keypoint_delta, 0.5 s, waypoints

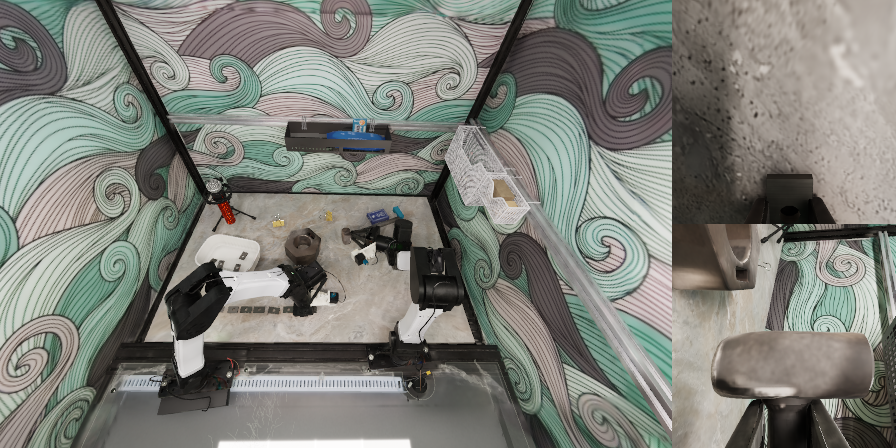R 90 728 541, -87 19 45, -14 -98 16, 20. L -65 867 318, 22 98 0, 2 0 -100, 22. Camera 882, 2 77 63, 100 -3 0

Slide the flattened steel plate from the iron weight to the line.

R500501499498479504503518498 L504500501505498507508498486
